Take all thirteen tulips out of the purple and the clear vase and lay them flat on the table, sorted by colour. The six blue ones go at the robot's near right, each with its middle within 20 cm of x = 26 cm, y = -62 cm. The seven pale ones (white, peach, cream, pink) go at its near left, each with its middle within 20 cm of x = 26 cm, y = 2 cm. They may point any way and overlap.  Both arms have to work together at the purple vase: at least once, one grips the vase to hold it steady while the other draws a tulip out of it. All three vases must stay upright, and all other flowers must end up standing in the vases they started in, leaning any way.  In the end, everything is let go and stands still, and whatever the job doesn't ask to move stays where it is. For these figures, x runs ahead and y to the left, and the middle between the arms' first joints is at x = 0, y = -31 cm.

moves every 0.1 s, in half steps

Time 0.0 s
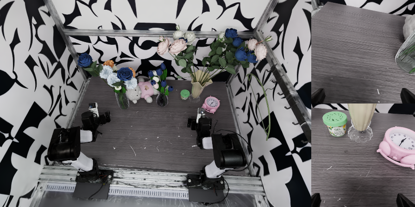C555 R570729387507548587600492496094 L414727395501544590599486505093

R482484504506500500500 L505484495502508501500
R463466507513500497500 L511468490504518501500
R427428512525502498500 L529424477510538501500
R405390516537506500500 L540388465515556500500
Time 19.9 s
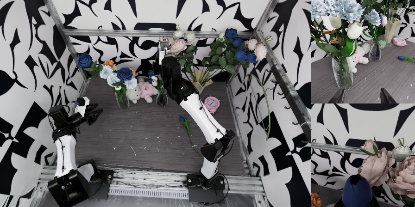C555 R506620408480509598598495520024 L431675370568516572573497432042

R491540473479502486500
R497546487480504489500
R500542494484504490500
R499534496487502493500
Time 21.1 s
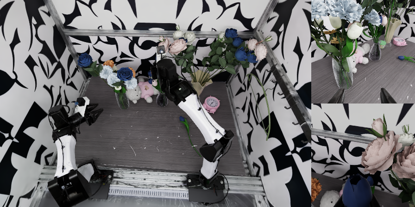C555 R505626406483520597598490519024 L431675370568516572573497432042

R503492497
R503492497
R503492497
R503492497
R503490497
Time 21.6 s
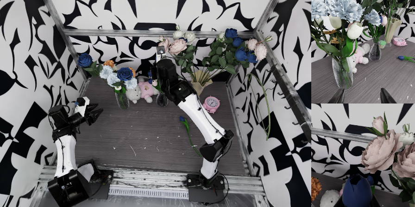C555 R505627406483520596598490519024 L431675370568516572573497432042

R503490497
R503490497
R501492498
R500494500
hold
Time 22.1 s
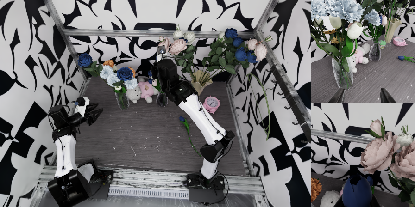C555 R505626405483519597598491519024 L431675370568516572573497432042

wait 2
R503512495493498494490
R509526488487496486490
R524566473470492473490
R538600458454486461490
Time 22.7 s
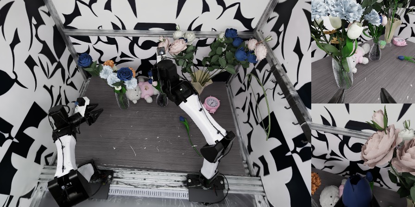C555 R506629404483526595597487521024 L431675370568516572573497432042

R547636448439482455490
R553664448430482451490
R551686449422482452490
R547700446417482455490
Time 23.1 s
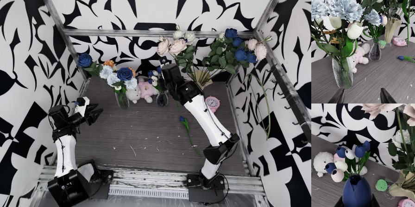C555 R514648398485554583592477532024 L431675370568516572573497432042

R548704444414484459490
R547710446411486460490
R547714446410486464490
R549712440408488465490
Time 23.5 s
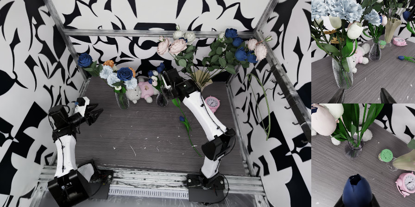C555 R522674392494582557587476544024 L431675370568516572573497432042

R550700435409490470490
R546686434412492473490
R546682427411494477490
R548680422409496478490
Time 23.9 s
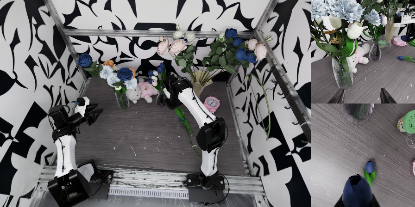C555 R528698388504596527584483551024 L431675370568516572573497432042

R549676416410500480490
R550670414411502483490
R540652419429502487490
R528636433444500493490
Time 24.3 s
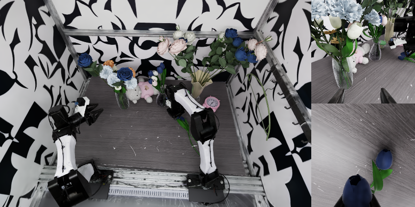C555 R535727380513599489585494553024 L431675370568516572573497432042

R516606448462498496490
R507588465475498500490
R505566472481498501490
R507552473482498499490
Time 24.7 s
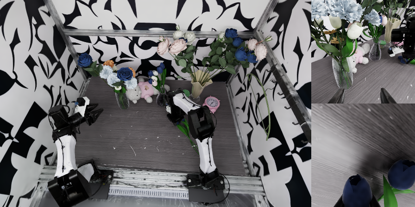C555 R535738378514598484585497553024 L431675370568516572573497432042

R507536473482498499515
R510528470480498499515
R512524464478498498511
R512522462476498496500
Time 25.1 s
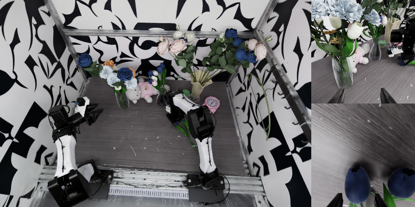C555 R535740379512598486585497553037 L431675370568516572573497432042

R513522460476498496500
R515522458476498496500
R515518460478498496500
R513508468482500497500
